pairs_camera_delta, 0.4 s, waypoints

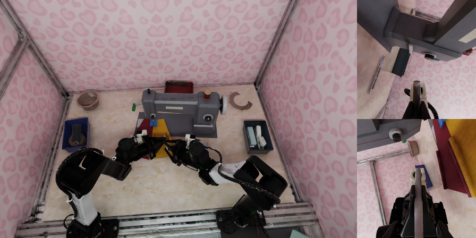R -52 119 951, -80 -33 50, 7 78 63, 43. L -68 96 983, 85 -37 37, -7 -78 -63, 7. Camera 998, 0 -56 -83

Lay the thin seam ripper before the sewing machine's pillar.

R: position x=+0 y=+0 z=+0 grip=-43 | L: position x=+0 y=+1 z=+2 rotation rx=-0.2 ry=-0.1 rz=+0.0 grip=-7
